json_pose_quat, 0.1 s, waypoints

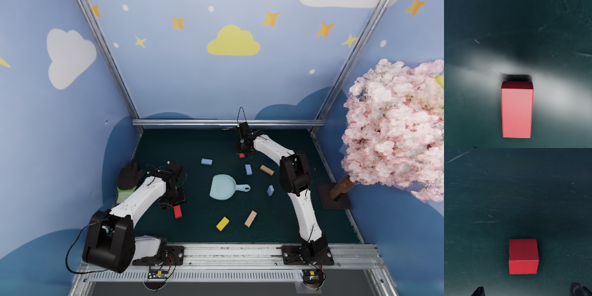R 514 -78 70, 47 3 -88, 9 -100 1, 55. L 192 258 76, 3 1 -100, 30 -95 0, 57. Camera -135 56 869, 64 -1 -77, 0 -100 1
{"right": {"position": [0.514, -0.078, 0.070], "rotation": [0.004, -0.969, -0.043, -0.241], "gripper": 0.055}, "left": {"position": [0.192, 0.258, 0.076], "rotation": [0.003, -0.988, -0.154, -0.016], "gripper": 0.057}}

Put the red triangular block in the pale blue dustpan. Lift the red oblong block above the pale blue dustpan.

{"right": {"position": [0.517, -0.079, 0.065], "rotation": [0.007, -0.969, -0.043, -0.241]}, "left": {"position": [0.183, 0.258, 0.070], "rotation": [-0.001, -0.987, -0.160, 0.002], "gripper": 0.056}}
